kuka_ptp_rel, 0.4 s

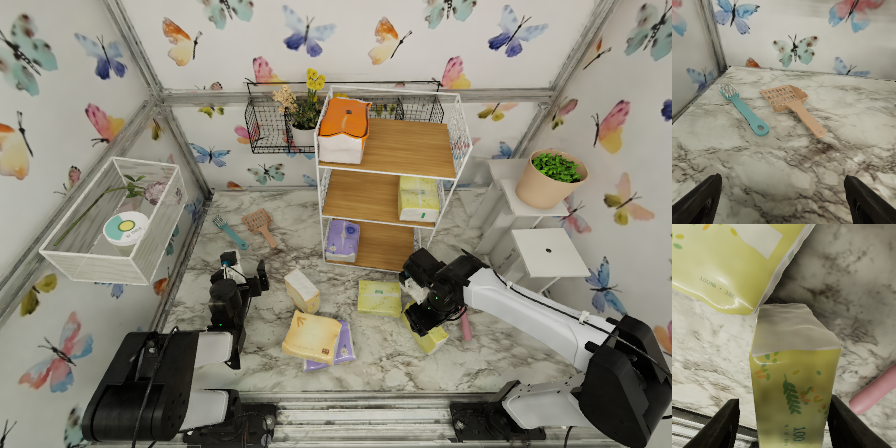R joints 34 85 59 -63 0 5, 206 -165 80, 2 1 -100, 49 -87 0, 62. L joints -1 84 12 55 -6 -4, 359 321 99, 96 9 -27, 10 -99 4, 89. Camera -51 62 797, 63 0 -78, -1 -100 0

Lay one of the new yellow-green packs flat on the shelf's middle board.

R: PTP_REL {A1 0.12, A2 0.07, A3 0.13, A4 -0.20, A5 0.20, A6 -0.33}
R: GRIP(19.3)
